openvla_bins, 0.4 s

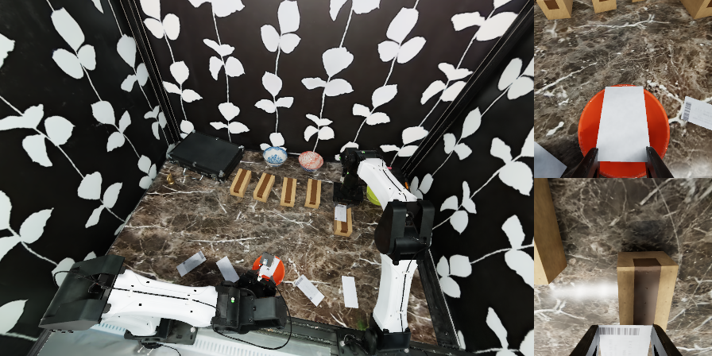R 284 103 848, -2 65 76, 98 17 -12, 40. L -9 295 665, 28 -9 96, 91 35 -23, 40. Camera 797, 3 -64 -77

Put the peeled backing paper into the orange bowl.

137 131 134 127 127 126 77 128 128 128 128 128 128 77
